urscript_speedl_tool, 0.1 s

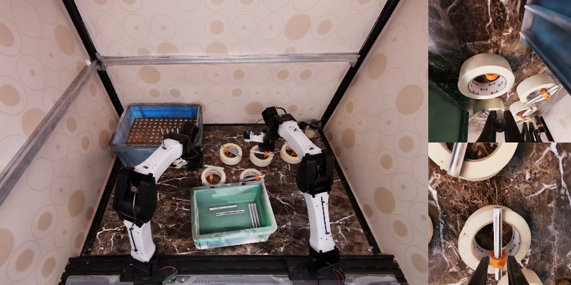R 237 796 631, -13 97 22, 25 -19 95, 19. L -56 765 508, 36 91 18, -1 -19 98, 11. Camera 886, 0 77 64, 100 0 0

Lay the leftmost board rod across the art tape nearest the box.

speedl(in_tool([0.000, 0.000, 0.000, 0.00, 0.00, 0.00]), a=5) # right
rq_move(199) # right
speedl(in_tool([-0.003, 0.004, 0.000, -0.04, -0.01, 0.03]), a=5) # left
rq_move(255) # left
